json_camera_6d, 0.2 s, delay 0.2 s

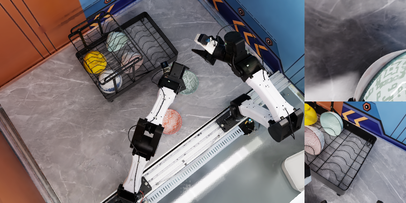R 183 -226 1264, -73 -36 58, 45 -89 1, 42. L 103 -70 1455, 15 -5 99, 92 -37 -16, 5. Camera 1426, 0 -28 -96
{"right": {"position": [0.183, -0.226, 1.264], "rotation": [-0.517, -0.273, -0.811, 0.455, -0.891, 0.010], "gripper": 0.042}, "left": {"position": [0.103, -0.070, 1.455], "rotation": [-0.372, -0.928, 0.010, 0.916, -0.369, -0.159], "gripper": 0.005}}

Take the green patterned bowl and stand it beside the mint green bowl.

{"right": {"position": [0.183, -0.226, 1.264], "rotation": [-0.517, -0.273, -0.811, 0.455, -0.891, 0.010], "gripper": 0.042}, "left": {"position": [0.100, -0.071, 1.433], "rotation": [-0.369, -0.929, 0.012, 0.919, -0.367, -0.142], "gripper": 0.000}}
